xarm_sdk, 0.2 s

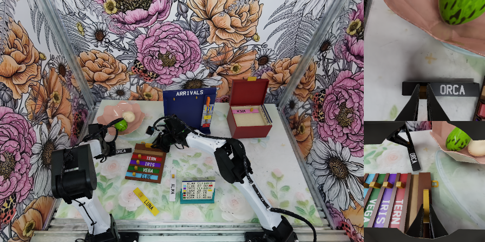R 423 180 34, 10 77 -63, 99 -13 0, 10. L 394 400 26, 46 7 -88, 16 -99 0, 11. Camera -140 58 887, 65 -2 -76, -1 -100 2
right.set_servo_cartesian([423.4, 179.8, 33.5, -179.9, -50.8, 82.6])
right.set_gripper_position(91)
left.set_servo_cartesian([393.5, 400.3, 25.9, -180.0, -27.8, 9.1])
left.set_gripper_position(105)

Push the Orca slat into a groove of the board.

right.set_gripper_position(0)
left.set_servo_cartesian([393.3, 393.9, 26.8, -180.0, -28.1, 9.0])
left.set_gripper_position(0)
